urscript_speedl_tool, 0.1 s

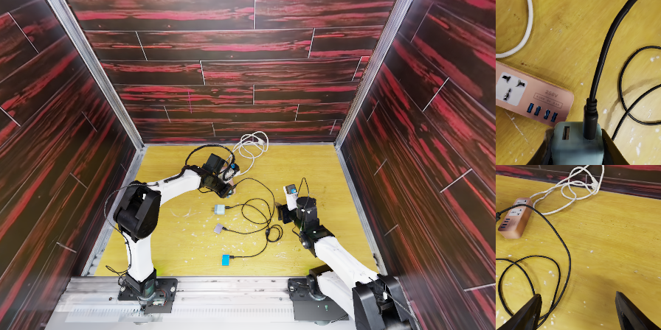R 147 771 425, -27 51 82, 95 0 31, 73. L -96 816 516, 40 88 27, 65 -6 -76, 41. Camera 891, -1 78 63, 100 1 0

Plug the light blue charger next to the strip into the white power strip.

speedl(in_tool([0.000, 0.000, 0.000, 0.00, 0.00, 0.00]), a=5) # right
rq_move(57) # right
speedl(in_tool([0.000, -0.068, -0.048, -0.15, 0.68, 0.17]), a=5) # left
rq_move(255) # left
